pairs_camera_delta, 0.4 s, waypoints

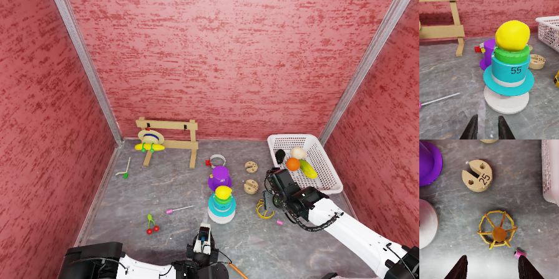R 240 232 812, -5 24 97, 100 -3 6, 45. L -12 322 742, 14 -54 83, 99 13 -8, 17. Camera 888, 2 -69 -72

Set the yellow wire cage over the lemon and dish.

R: position x=+7 y=+5 z=+11 rotation rx=+0.7 ry=+0.5 rz=+0.5 | L: position x=+0 y=+0 z=+0 rotation rx=+0.1 ry=-0.1 rz=+0.0 grip=-1
